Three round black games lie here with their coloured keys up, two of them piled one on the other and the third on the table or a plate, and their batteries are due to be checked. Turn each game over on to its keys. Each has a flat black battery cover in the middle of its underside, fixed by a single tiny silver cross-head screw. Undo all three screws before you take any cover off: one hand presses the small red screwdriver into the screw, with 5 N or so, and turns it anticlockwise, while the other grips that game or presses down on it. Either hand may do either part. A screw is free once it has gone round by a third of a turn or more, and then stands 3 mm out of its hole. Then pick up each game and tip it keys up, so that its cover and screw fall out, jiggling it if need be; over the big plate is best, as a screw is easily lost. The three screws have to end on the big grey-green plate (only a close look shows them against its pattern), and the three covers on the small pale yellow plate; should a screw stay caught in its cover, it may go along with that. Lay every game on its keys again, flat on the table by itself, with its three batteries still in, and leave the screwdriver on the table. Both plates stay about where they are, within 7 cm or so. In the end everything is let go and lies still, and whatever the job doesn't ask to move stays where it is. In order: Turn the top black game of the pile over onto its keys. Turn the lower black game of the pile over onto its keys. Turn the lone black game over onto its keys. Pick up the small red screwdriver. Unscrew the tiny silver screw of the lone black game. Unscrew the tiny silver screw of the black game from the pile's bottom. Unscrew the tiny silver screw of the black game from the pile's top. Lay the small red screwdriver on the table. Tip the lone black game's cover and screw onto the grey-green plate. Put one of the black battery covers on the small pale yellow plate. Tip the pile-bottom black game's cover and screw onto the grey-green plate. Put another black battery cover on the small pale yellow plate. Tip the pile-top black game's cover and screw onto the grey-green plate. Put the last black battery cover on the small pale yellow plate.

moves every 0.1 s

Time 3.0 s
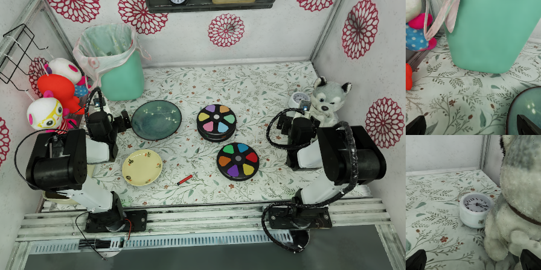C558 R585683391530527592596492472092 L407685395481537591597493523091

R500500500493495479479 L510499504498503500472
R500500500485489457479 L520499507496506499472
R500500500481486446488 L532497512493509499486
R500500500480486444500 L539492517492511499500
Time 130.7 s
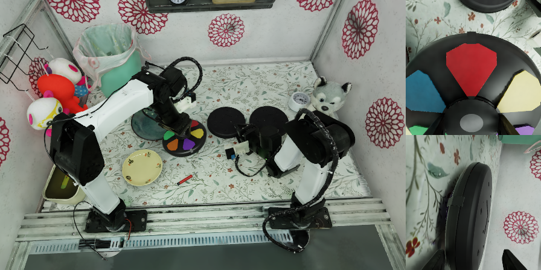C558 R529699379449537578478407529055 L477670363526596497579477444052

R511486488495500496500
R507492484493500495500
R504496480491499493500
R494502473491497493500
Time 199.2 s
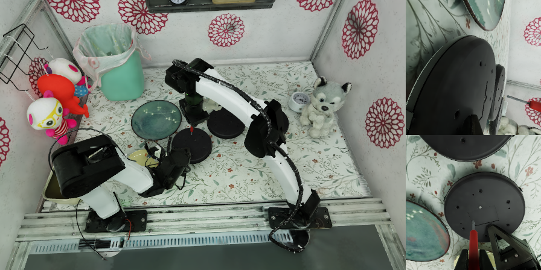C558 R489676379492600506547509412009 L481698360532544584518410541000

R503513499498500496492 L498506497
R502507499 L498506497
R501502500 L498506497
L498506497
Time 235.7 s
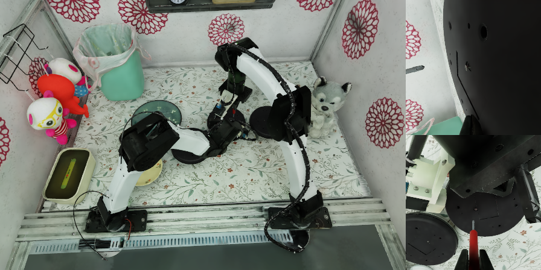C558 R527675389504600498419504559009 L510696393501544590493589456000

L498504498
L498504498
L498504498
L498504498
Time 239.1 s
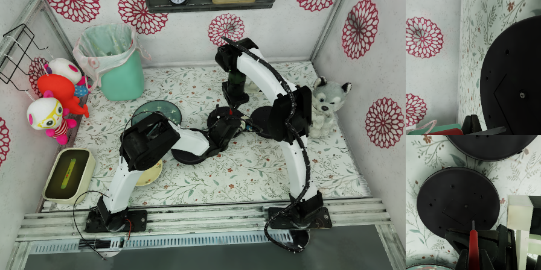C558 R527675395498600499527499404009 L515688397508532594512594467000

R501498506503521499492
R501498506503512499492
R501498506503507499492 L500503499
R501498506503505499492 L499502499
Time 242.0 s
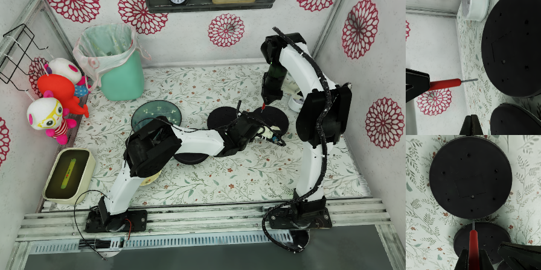C558 R560670397499600506484506402009 L545678384544537582489593464000

R510516500495502500492 L527531486498514510500
R508519500494501500492 L522532488498512509500
R507522500494501499492 L518531489498510508500
R506521499494500499492 L513528492498508507500
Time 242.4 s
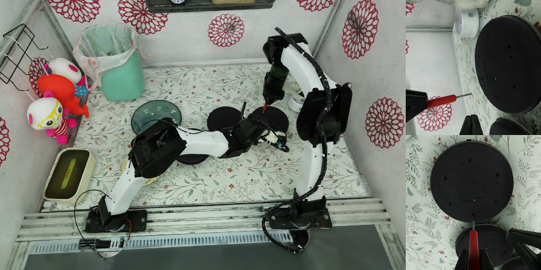C558 R562671398499600505482505402009 L551681382549539578482592465000

R505518498494500500492 L509529494499506506500
R505515498495500500492 L507530496499505506500
R505514498495500500492 L506532497499504505500
R504514498495500500492 L506532497499504504500
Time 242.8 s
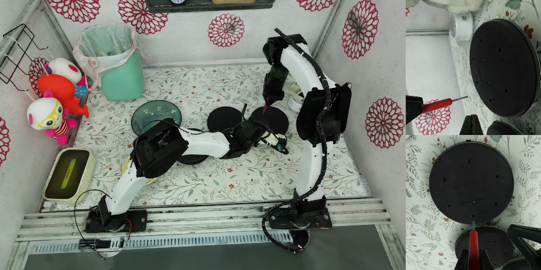C558 R562672398499600505482504402009 L551683381550541577480591464000

R504514498495500500492 L506531497499504504500
R503512498496500500492 L506527497499504503500
R502508498 L505524497500504503500
R500502499 L505522497500503503500
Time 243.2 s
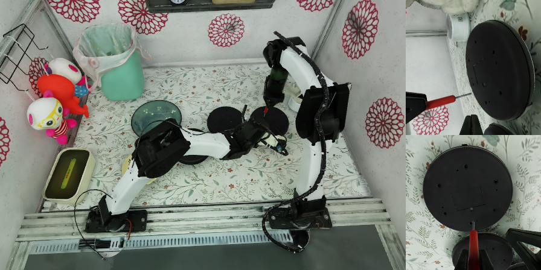C558 R563676397500600501482501402009 L552685381550541576479591464000

L504522497500503503500
L504523497499503503500
L504523497499503503500
L503521497499503503500
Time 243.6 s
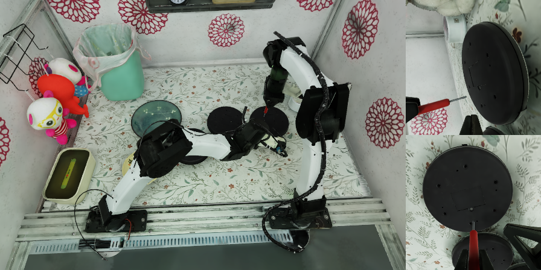C558 R563676397500600500482500402009 L552689381550542576478591464000

L502513497500502502500
L501503498
hold
hold
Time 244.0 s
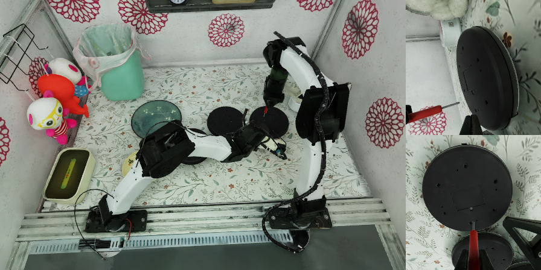C558 R563676397499600500482500402009 L553690380551542575477591465000

L498502500
L498501500
hold
hold
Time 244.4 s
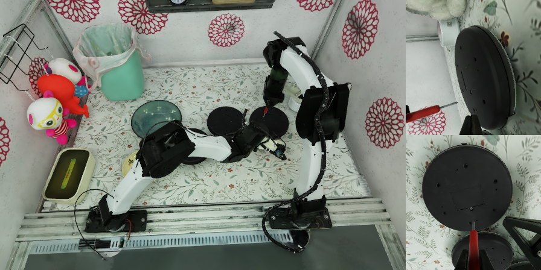C558 R563676397499600500482500402009 L553691380551542575476591465000

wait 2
R502503501500501500492 L506499505
R505507501 L512499510500500499500
R507510502500503500492 L522498517501500498500
R508513501500503500492 L528500521501500497500
R506511502 L529503523501500498500
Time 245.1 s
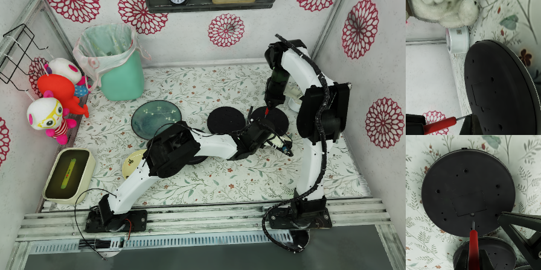C558 R565679398499600500480500402009 L561689384554538575480592467000

R503510501 L527505525501500499500
R501505502 L516506520
R500502501 L512505519
L511505517499499501500
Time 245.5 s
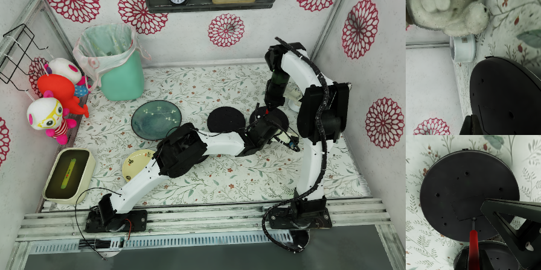C558 R565681398499600500480500402009 L568690389555536576483593468000

L510503515
L503510510498500503500
L497516507497500506500
L495518506496499508500
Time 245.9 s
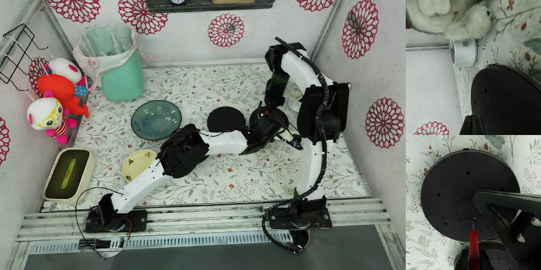C558 R565681398499600501480500402009 L570691390555537575481593468000

L494517505496499508500
L493516505496499508500
L493513505497499506500
L494512505497499505500
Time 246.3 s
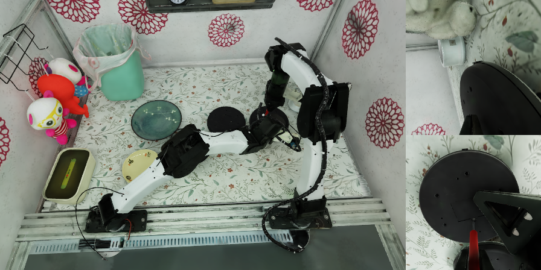C558 R565681398499600500480500402009 L569694390552543574476591465000

L494512505498499505500
L494513505497499506500
L494512505497499505500
L495510505498499504500
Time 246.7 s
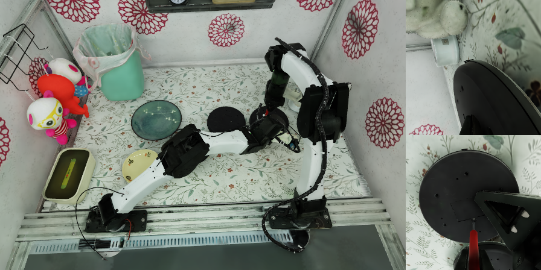C558 R565681398499600500480500402009 L568696390551545573473589464000

L496508505498499503500
L496508505498499503500
L496508506498499503500
L496508505499499503500
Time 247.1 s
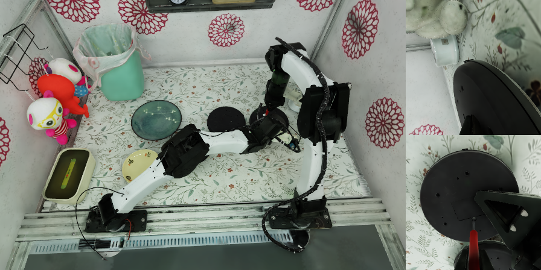C558 R565681398499600501480501402009 L568696390550546573473589463000

L496507505
L496507504
L496507502
L497507501
